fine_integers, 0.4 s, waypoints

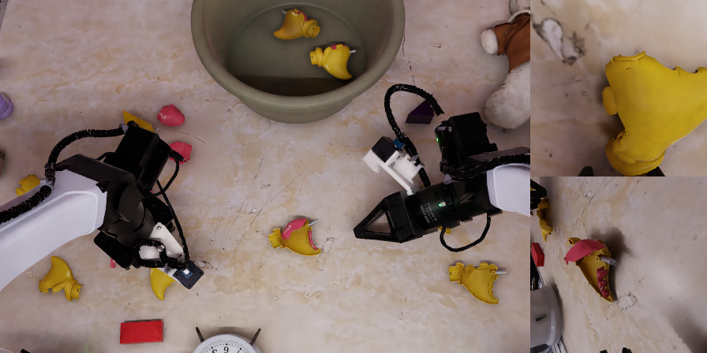R 246 -110 48, -14 81 -58, 34 -51 -79, 10. L 230 212 21, 0 -1 -100, -78 63 -1, 33. Camera -7 -1 850, 39 4 -92, 2 -100 -4
24563,-11035,4776,-21383,-4523,-478,985,23032,21225,2067,13581,-28311,223,3306

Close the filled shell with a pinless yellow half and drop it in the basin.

24590,-11021,4805,-21376,-4510,-478,940,22432,21642,1461,13568,-28222,-151,1407
